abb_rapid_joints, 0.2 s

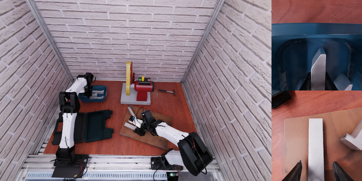R joints 32 74 31 -16 -19 -30, 214 -105 52, 23 54 -81, 92 -39 0, 52. L joints 0 146 132 -70 -13 -96, 515 338 26, 9 22 -97, 99 10 12, 19. Camera -132 -80 887, 65 -1 -76, 2 -100 3
T_ROB_R: MoveAbsJ [32.3,73.6,31.1,-16.3,-19.4,-29.8], vmax, fine, tool0;
T_ROB_R: g_MoveTo 52.1;
T_ROB_L: MoveAbsJ [-0.4,145.8,131.6,-70.1,-13.0,-96.4], vmax, fine, tool0;
T_ROB_L: g_MoveTo 19.1;

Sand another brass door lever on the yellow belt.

T_ROB_R: g_MoveTo 51.6;
T_ROB_L: g_MoveTo 0.0;
